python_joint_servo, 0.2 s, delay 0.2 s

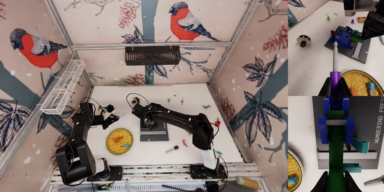R joints 58 118 103 -68 10 58, 252 36 118, 19 0 -98, -2 -100 -1, 24. L joints 17 77 52 -52 58 74, 279 243 184, 38 -76 -52, -90 -44 0, 16. Camera -119 63 883, 64 0 -77, -2 -100 -1
right.servo_j([1.007, 2.065, 1.795, -1.184, 0.173, 1.012])
right.gripper.move(0.024)
left.servo_j([0.295, 1.337, 0.916, -0.899, 1.005, 1.288])
left.gripper.move(0.016)

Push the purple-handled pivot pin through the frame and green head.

right.servo_j([0.978, 2.103, 1.850, -1.226, 0.123, 0.978])
right.gripper.move(0.021)
left.gripper.move(0.000)
